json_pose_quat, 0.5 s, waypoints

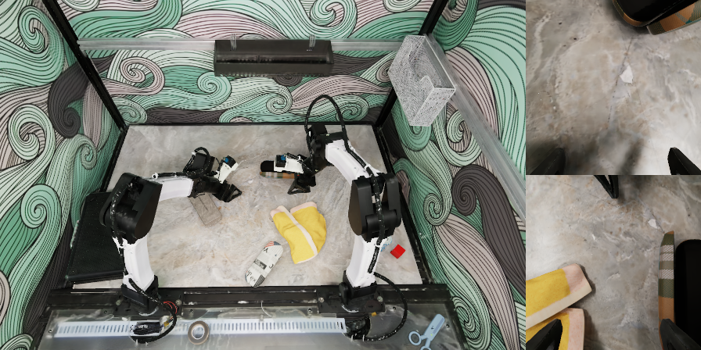R 363 -137 118, 2 55 -84, 100 -2 0, 78. L 396 75 26, 35 -56 -75, -69 -70 20, 78. Camera -162 -30 933, 56 -1 -83, -2 -100 1
{"right": {"position": [0.363, -0.137, 0.118], "rotation": [0.197, -0.685, -0.670, -0.205], "gripper": 0.078}, "left": {"position": [0.396, 0.075, 0.026], "rotation": [0.214, 0.879, -0.325, 0.277], "gripper": 0.078}}

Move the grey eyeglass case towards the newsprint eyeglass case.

{"right": {"position": [0.362, -0.136, 0.119], "rotation": [0.204, -0.690, -0.664, -0.204], "gripper": 0.080}, "left": {"position": [0.311, 0.133, 0.083], "rotation": [-0.004, 0.962, 0.146, 0.232], "gripper": 0.086}}
